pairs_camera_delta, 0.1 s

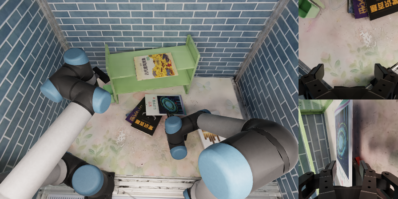R 114 108 1036, -8 -47 88, -7 88 46, 40. L -252 15 830, 1 57 82, 72 56 -41, 85. Camera 1000, -2 -55 -83

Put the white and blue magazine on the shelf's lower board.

R: position x=-2 y=-8 z=+17 rotation rx=+0.4 ry=+0.3 rz=+0.1 grip=+3 | L: position x=+0 y=+0 z=+0
